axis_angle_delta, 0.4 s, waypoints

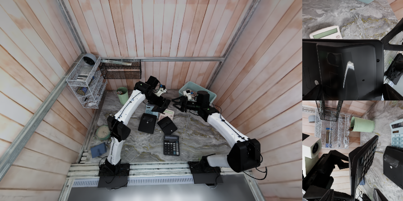R 351 -106 286, 43 86 -27, 2 -31 -95, 50. L 349 -23 265, 6 -59 -81, -63 -65 43, 79. Camera -120 66 893, 63 -2 -78, -3 -100 0

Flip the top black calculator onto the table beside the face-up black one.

right position: 1.6 1.7 -0.8; rotation: -0.39 0.25 -0.88 1.8; gripper: 5.0
left position: 0.0 0.0 0.0; gripper: 5.5
